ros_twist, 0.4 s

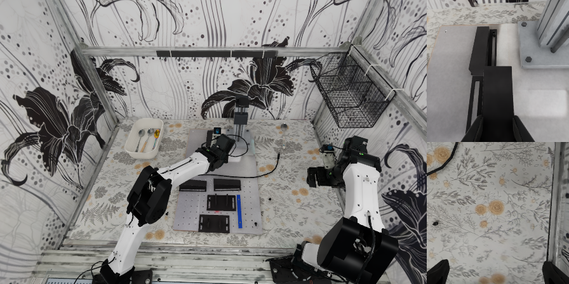R 241 -426 174, 33 -4 -94, -12 -99 0, 91. L 469 -54 102, 74 -6 -67, -11 -99 -4, 29. Camera -128 -11 869, 65 -3 -76, -7 -100 -2

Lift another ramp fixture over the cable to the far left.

right_twist: {linear: {x: 0.000, y: 0.000, z: 0.000}, angular: {x: 0.00, y: 0.00, z: 0.00}}
right_gripper: {position: 0.091}
left_twist: {linear: {x: 0.096, y: 0.065, z: 0.003}, angular: {x: -0.01, y: -0.02, z: 0.02}}
left_gripper: {position: 0.024}
